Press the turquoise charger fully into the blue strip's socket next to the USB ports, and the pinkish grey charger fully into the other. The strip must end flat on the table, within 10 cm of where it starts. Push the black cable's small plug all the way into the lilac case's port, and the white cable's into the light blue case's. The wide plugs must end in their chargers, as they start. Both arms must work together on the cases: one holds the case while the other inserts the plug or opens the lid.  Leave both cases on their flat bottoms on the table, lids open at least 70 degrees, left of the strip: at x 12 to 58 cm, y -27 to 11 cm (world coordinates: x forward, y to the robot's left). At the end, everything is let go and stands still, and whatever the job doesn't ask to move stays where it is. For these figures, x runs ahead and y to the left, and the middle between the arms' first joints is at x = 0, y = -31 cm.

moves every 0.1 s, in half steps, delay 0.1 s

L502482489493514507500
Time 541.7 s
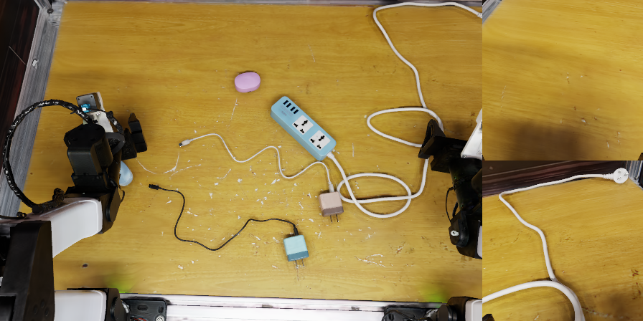C571 R604679325512532594599506485095 L430685330482549585598501521096

L505462481484526513500
L506452475480538517500
L508454474477544520500
L513488470469548521500
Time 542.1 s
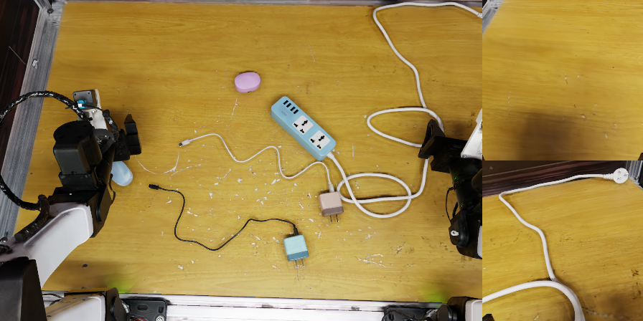C571 R604679325512532594599506485095 L429678328487552585599507511096

L518514463463550522500
L520520460463552522495
L520510462467552521495
L519500465471552523495
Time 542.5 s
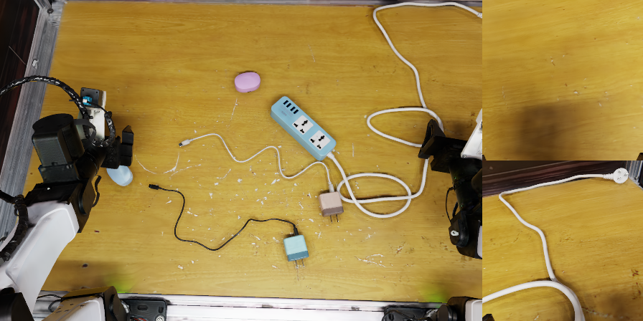C571 R604679325512532594599506485095 L430678323498564577598517488093

L517496467473552523500
L517496465473552521500
L514498463473552521500
L514498461473552519495
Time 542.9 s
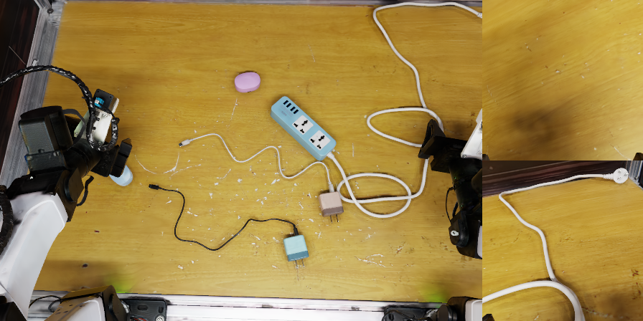C571 R604679325512532594599506485095 L431678319507574567590525463090

L514504459471552519495
L514506459469552519500
L513510457467550519500
L513508455467550519500
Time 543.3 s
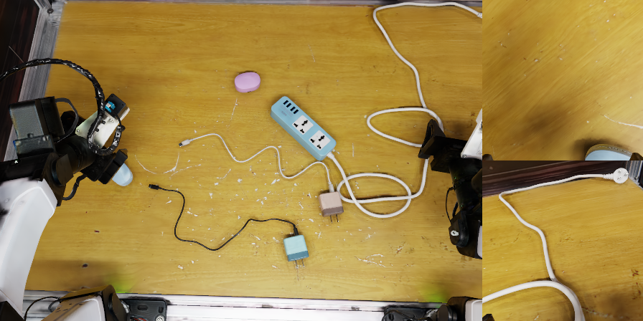C571 R604679325512532594599506485095 L432677316512583554575528440085

L513506453468550517500
L513506453469550519494
L511506454467550519494
L511506454467550521495
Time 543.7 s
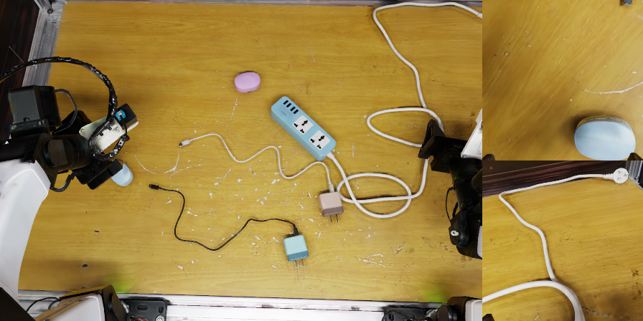C571 R604679325512532594599506485095 L433677311514591540557525422081

L511504454467550521500
L508504450467548521500
L506504450465548522500
L505504453467544521500
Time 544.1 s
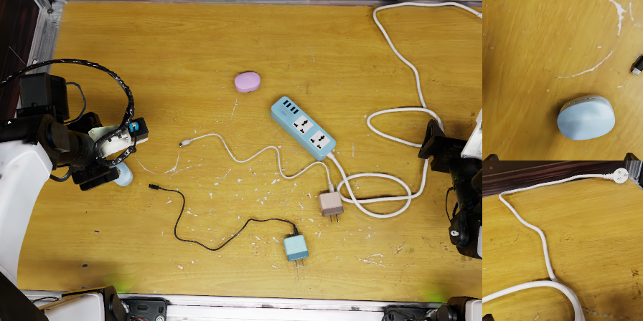C571 R604679325512532594599506485095 L434677307512596525534519408078

L503502455469542519500
L501500457472534517500
L500500460474532514494
L500500462474532514494
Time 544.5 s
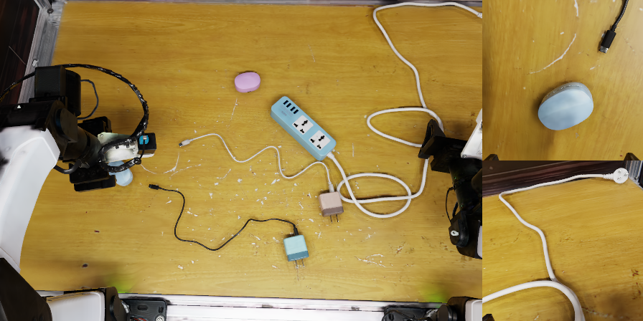C571 R604679325512532594599506485095 L435677304506599512514511402077

L502500461474532514500
L501498467478524512500
L500498474483514507500
L499498478488506504500
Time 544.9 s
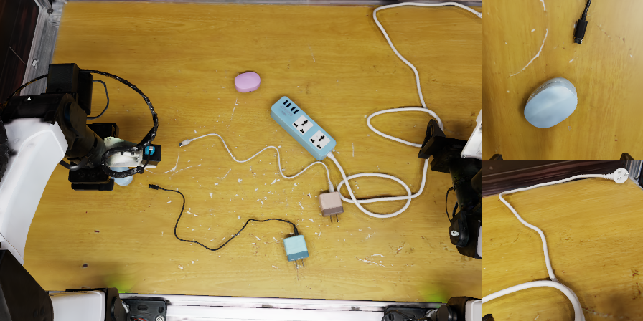C571 R604679325512532594599506485095 L435677301501600504501504400073

L499498482490504502500
L499498484490504502500
L501498484490502500500
L502498488492502499500
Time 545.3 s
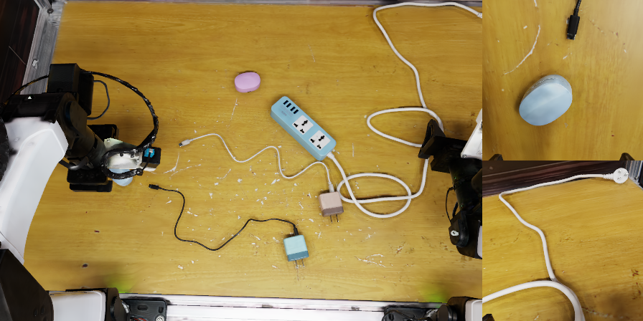C571 R604679325512532594599506485095 L435677300499600502499502400073

L503500491
L501500494
hold
hold
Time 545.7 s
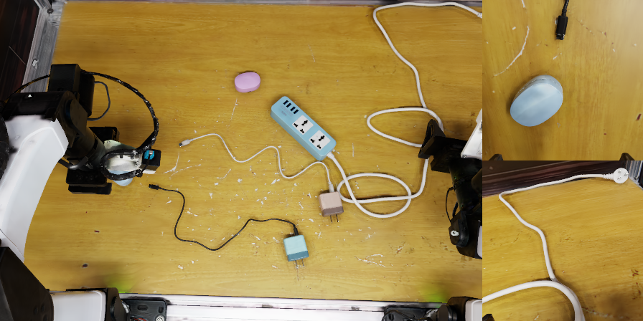C571 R604679325512532594599506485095 L435677299499600499498499400073

hold
hold
L500524514502516500500
L498548525502530500500
L497568535502544500500
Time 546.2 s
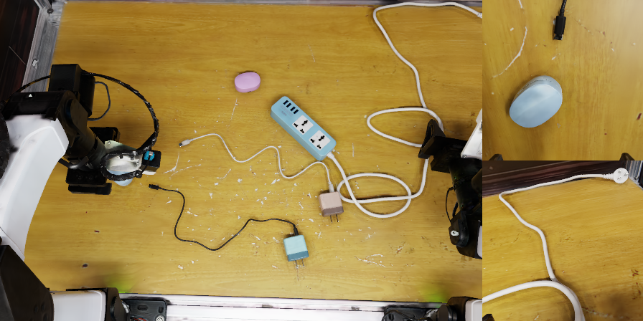C571 R604679325512532594599506485095 L435678299499600499495499400073

L495580535502550500500
L497580529504540499500
L497576521506526499500
L498558514506516499500
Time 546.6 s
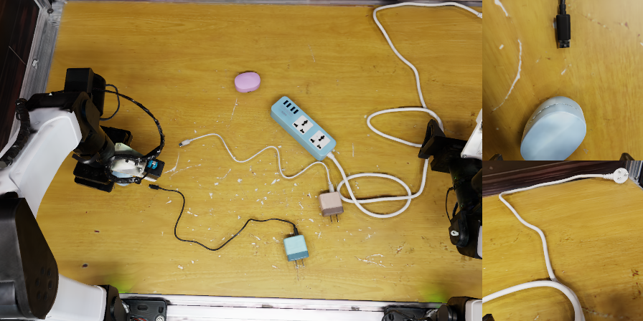C571 R604679325512532594599506485095 L435690303500600497474497403073

L498548511506508499500
L497542509504504499500
L498534502
L500524498502500500494
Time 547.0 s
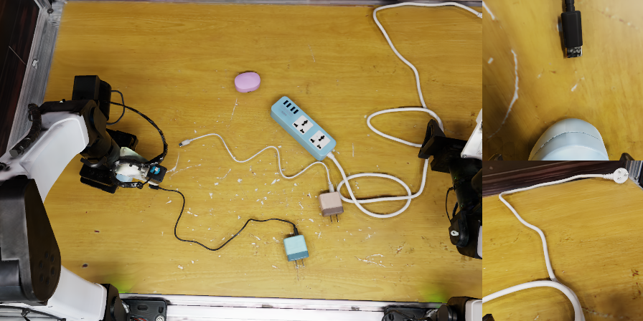C571 R604679325512532594599506485095 L435696305500600499469499405073

L499514496502500500494
L499512494500500500488
L499510492500500500488
L499510492500500500488
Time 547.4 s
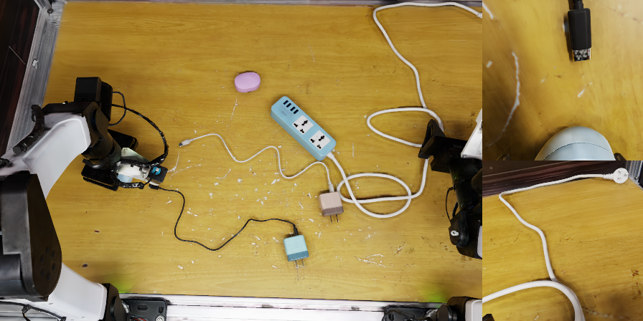C571 R604679325512532594599506485095 L435698306500600500469499405061

L499508492500500500488
L500502498500500500488
L498498500500500500488
L498498502500500500488
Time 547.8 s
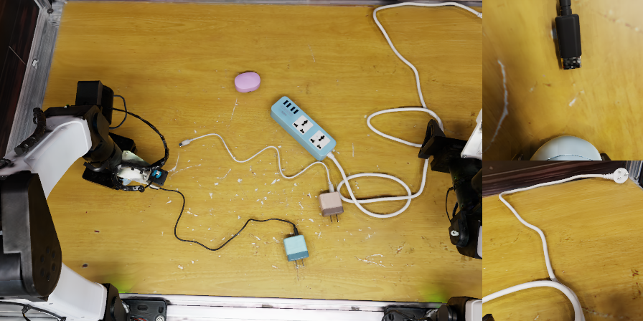C571 R604679325512532594599506485095 L435699305500600499469499405047

L498498502500498500494
L498498502500498500494
L498476502500498500494
L498454502500498500504
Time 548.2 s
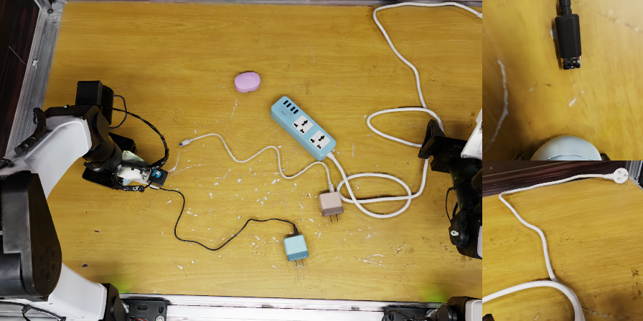C571 R604679325512532594599506485095 L435699304500600499469499405046

L498456502
L500464502
L499476496
L499484496
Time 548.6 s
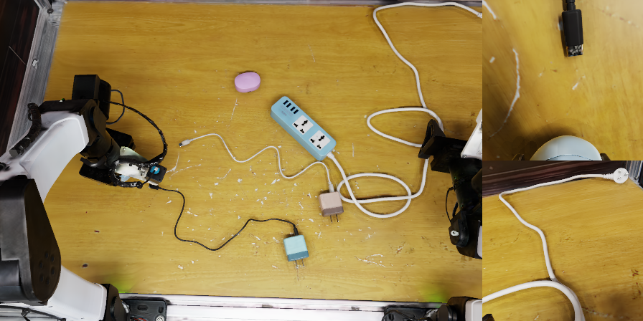C571 R604679325512532594599506485095 L435695305500600499469498405046

L500484500
L500484502
L499486504
L499488504
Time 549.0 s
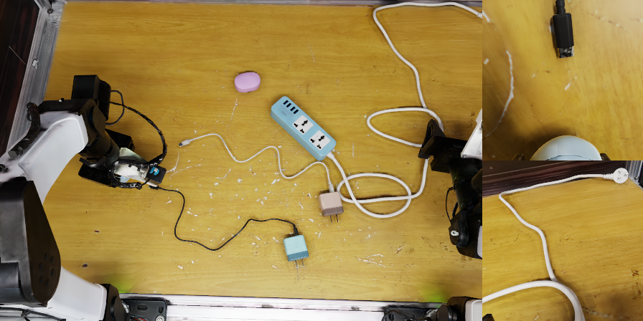C571 R604679325512532594599506485095 L435694304500600498469498405046

L500494502
hold
hold
L508490509502484500500
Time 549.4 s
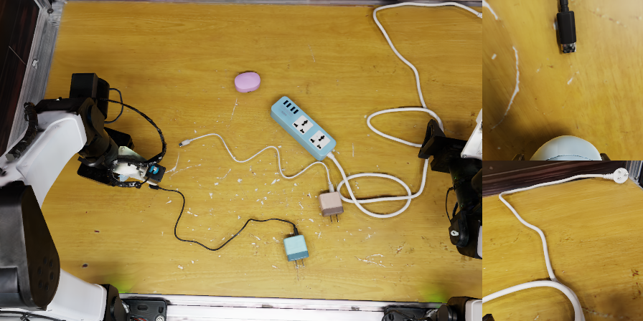C571 R604679325512532594599506485095 L435693305500600499469499405046

L515478520502470500500
L521476527502456500500
L524482526500450500500
L529498520496448499500
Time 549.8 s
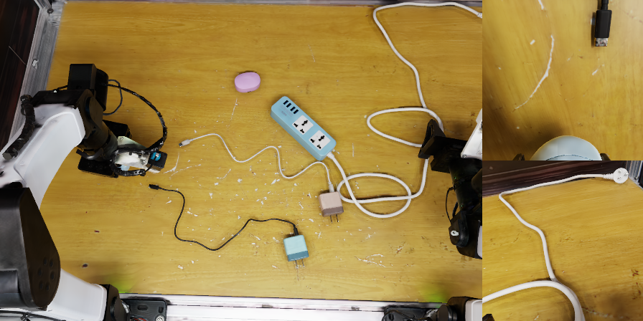C571 R604679325512532594599506485095 L436689309499600502482502402046

L529512514492446499500
L527518516492444499500
L527520518492444499500
L526516520494444499500
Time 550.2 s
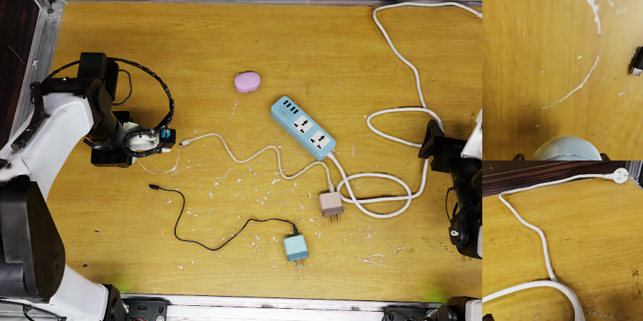C571 R604679325512532594599506485095 L439688312499600502508502400046

L526516522496444499500
L528516522496442499500
L528518522496444499500
L530518524494444499500
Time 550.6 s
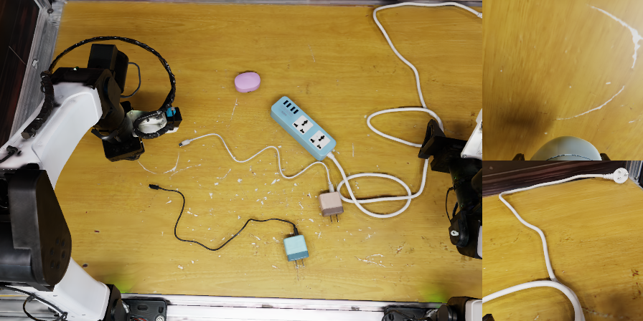C571 R604679325512532594599506485095 L442687316500600502534502406046

L528518524494444499500
L530518524496444499500
L530518522496444499500
L530518522496444499500
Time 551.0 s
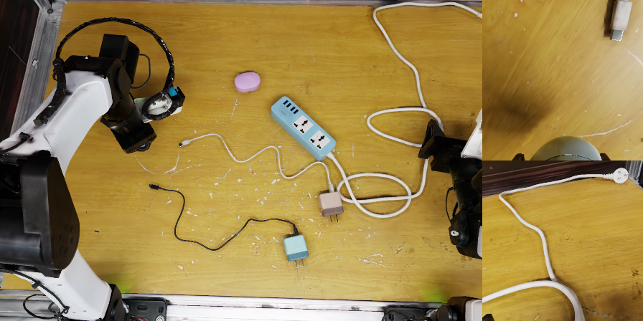C571 R604679325512532594599506485095 L446687320500600501558501418046

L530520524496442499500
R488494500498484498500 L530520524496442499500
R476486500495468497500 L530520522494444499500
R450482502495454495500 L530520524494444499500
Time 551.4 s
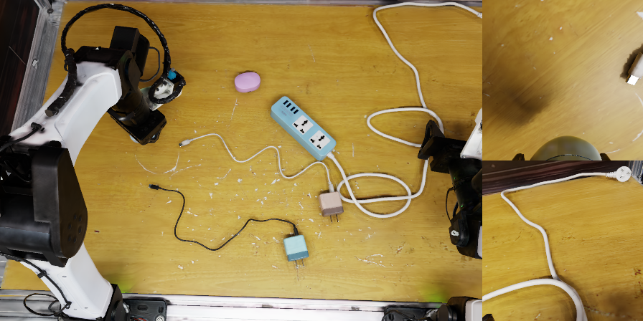C571 R603679324509533594599506488095 L449687324500600501578501437046

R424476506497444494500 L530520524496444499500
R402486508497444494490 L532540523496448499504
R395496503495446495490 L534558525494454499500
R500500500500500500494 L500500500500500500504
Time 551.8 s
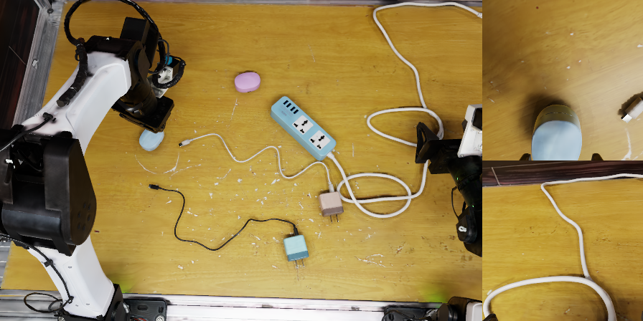C571 R594677325488535593599505511088 L452688328500600501591501459037

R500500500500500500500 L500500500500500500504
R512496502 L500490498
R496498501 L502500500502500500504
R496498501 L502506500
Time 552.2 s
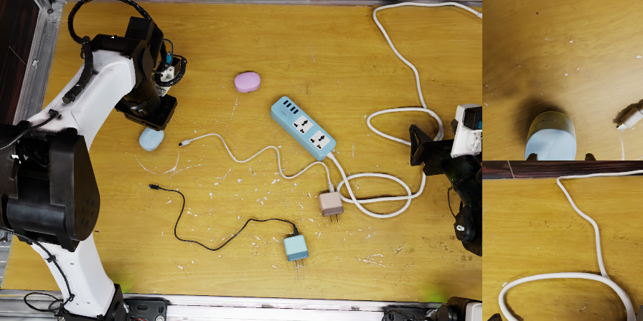C571 R592678325485536592599505514086 L453688329500600501592500461029

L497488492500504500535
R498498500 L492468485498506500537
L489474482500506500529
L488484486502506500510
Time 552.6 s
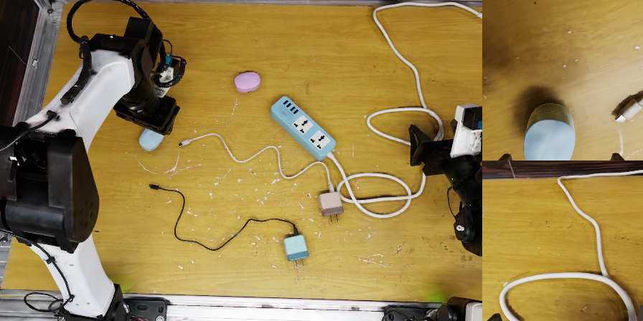C571 R592678325485536592599505514086 L453686327500600499592500461064

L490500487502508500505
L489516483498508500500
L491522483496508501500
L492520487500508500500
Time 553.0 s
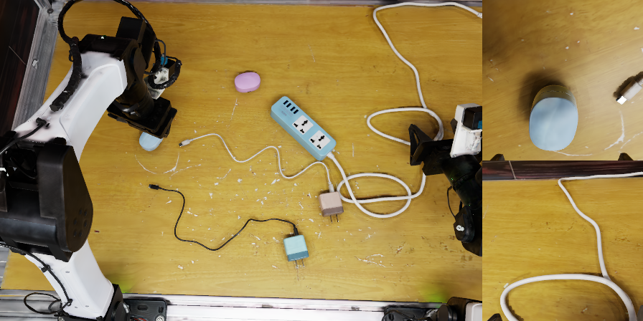C571 R592677325485535592599505515086 L451685325500600499591500460071

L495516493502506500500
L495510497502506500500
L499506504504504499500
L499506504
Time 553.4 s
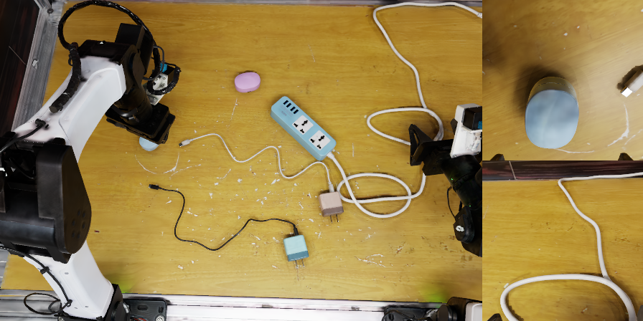C571 R592677325485535592599504515086 L450686323499600497591499458071

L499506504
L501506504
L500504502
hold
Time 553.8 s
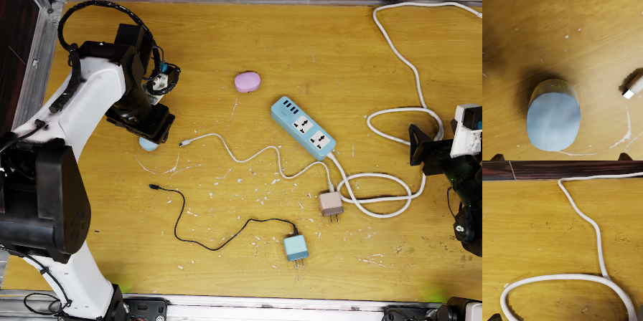C571 R592677325485535592599504515086 L450687323499600498591500458071

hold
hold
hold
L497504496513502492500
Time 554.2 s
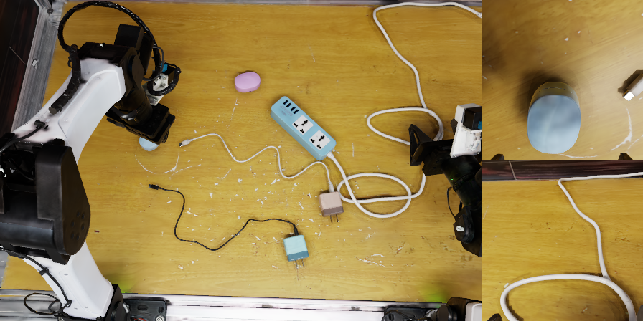C571 R592677325485535592599505515086 L450687323500600499590500457071

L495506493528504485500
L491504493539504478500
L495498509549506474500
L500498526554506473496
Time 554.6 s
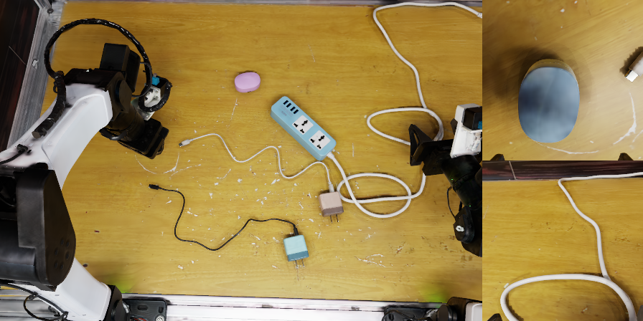C571 R592677325485535592599505515086 L448688318506599508590498457071

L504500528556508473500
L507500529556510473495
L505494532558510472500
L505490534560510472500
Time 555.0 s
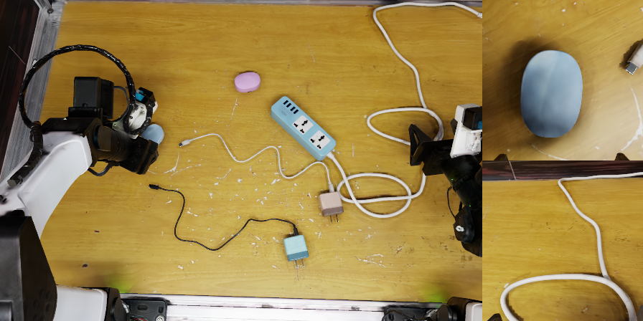C571 R592677325485535592599505515086 L446691315518594530589497455067

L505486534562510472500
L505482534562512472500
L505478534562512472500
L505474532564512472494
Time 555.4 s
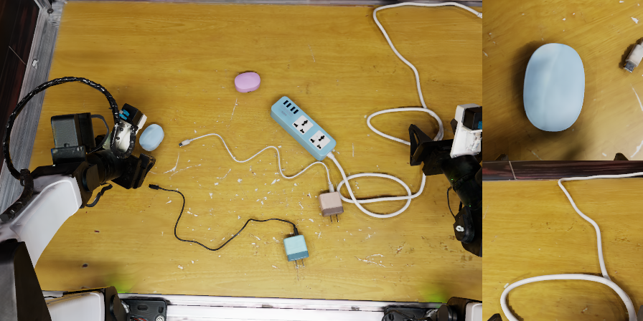C571 R592677325485535592599505515086 L444693314530581550589495454066

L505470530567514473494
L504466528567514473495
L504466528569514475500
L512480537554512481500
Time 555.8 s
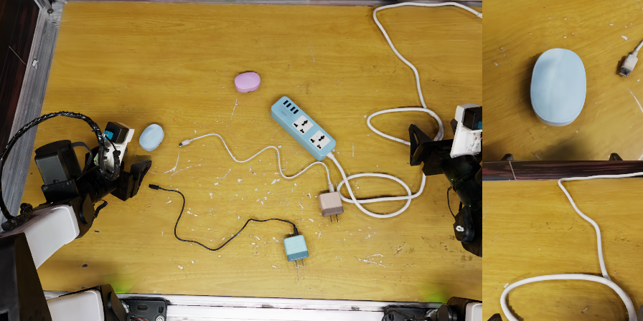C571 R592677325485535592599505515086 L443695313541562567588495452060

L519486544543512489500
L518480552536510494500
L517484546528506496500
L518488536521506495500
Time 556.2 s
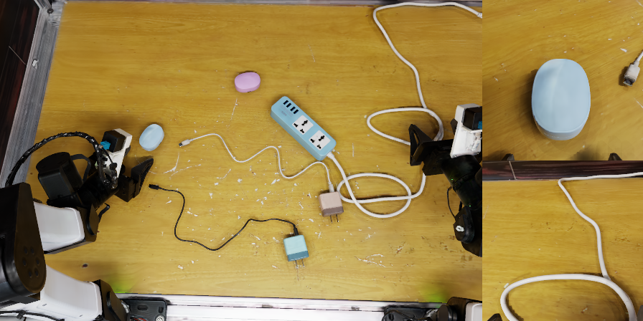C571 R592677325485535592599505515086 L444697316545549574586498449059

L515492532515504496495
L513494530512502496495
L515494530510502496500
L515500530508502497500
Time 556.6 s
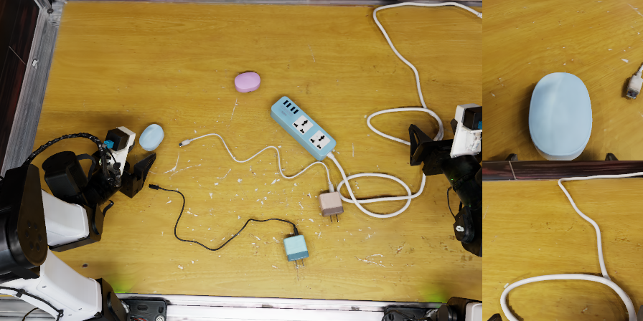C571 R592677325485535592599505515086 L446697319547544576585499448055

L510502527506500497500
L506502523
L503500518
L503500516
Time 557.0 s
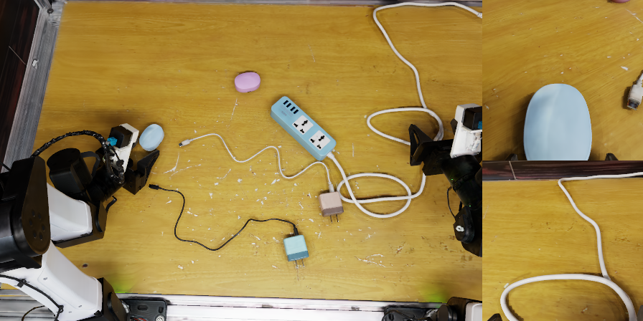C571 R592677325485535592599505515086 L447697320548543576585500447055

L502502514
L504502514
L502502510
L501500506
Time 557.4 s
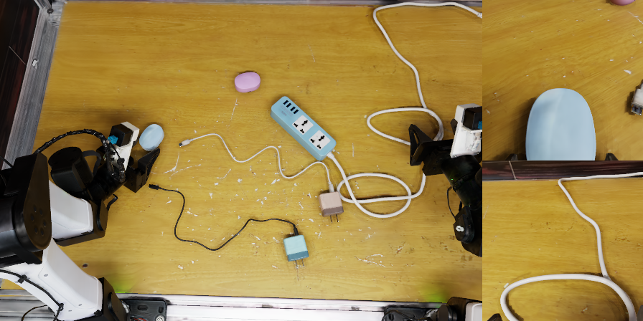C571 R592677325485535592599505515086 L447697322548542577585500447055

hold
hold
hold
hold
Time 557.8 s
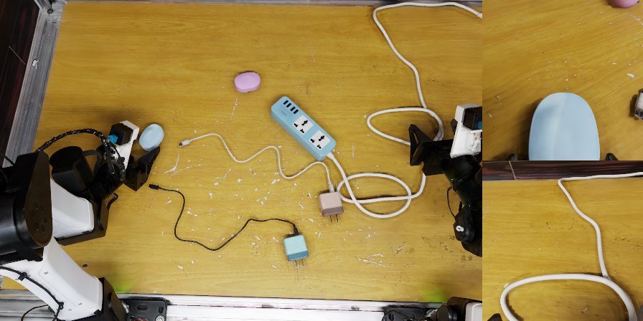C571 R592677325485535592599505515086 L447697322548541578585500448055

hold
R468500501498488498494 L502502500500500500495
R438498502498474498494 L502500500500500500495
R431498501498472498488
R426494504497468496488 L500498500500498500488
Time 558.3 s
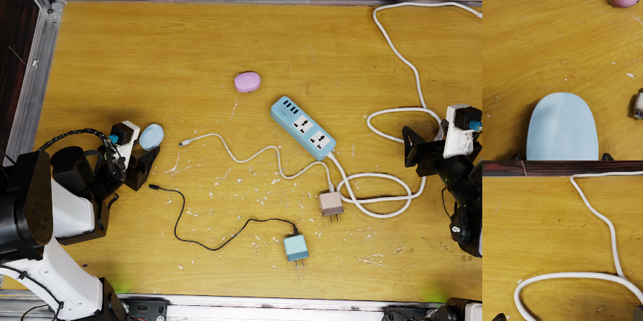C571 R587678324479537591598505521078 L447698322548541577585500447051

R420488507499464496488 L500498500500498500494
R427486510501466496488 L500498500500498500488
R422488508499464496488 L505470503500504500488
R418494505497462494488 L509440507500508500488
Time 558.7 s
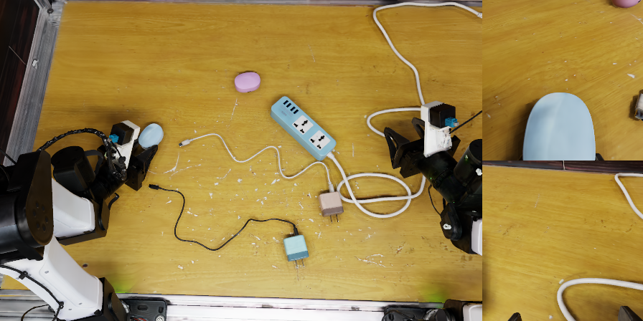C571 R575678324465538586593505536060 L447698322547542577585499448039

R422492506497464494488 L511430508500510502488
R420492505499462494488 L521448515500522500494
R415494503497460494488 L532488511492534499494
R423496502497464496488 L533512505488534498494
